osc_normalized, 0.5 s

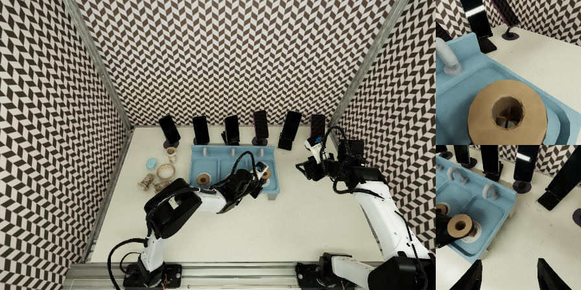R 335 -254 226, 65 38 -66, 50 -87 -1, 55. L 342 -111 106, 59 -72 -37, -77 -63 0, 27. Camera -117 67 892, 63 1 -78, 0 -100 -1

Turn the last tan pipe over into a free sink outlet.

[0.002, -0.003, -0.005, -0.006, 0.003, -0.001, -0.19, 0.000, 0.000, 0.000, 0.000, 0.000, 0.000, -0.42]
